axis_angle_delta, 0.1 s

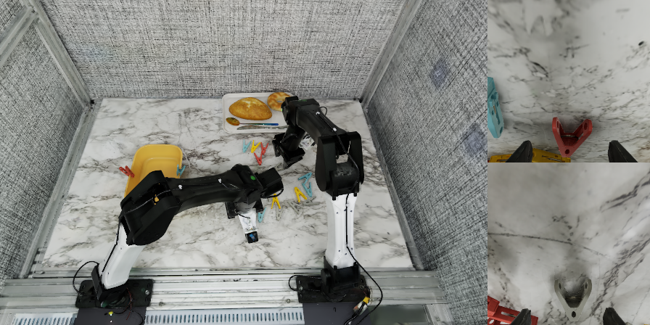R 420 -199 40, -5 16 -99, -91 -42 -2, 50. L 242 -51 31, 25 7 -97, -24 97 1, 59. Camera -158 -32 886, 56 -3 -83, -2 -100 2

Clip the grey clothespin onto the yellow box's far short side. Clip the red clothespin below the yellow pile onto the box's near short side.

right position: -0.3 -0.1 -2.1; rotation: -0.04 0.82 0.57 1.9; gripper: 5.0
left position: 0.2 -0.4 -1.5; rotation: 0.00 0.02 -1.00 1.6; gripper: 5.8
